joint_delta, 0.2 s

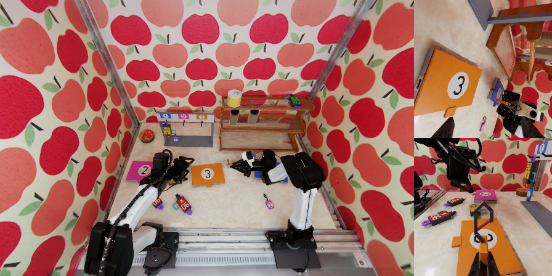R joints 14 118 40 72 -74 -5, 323 -58 118, 4 100 -3, 100 -4 0, 7. L joints -10 64 33 -5 30 -68, 300 162 155, 59 -62 -51, 34 -38 86, 70. Camera -131 77 889, 64 0 -77, -1 -100 0

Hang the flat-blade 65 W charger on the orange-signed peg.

R496513503484487494493 L488521557367408437501
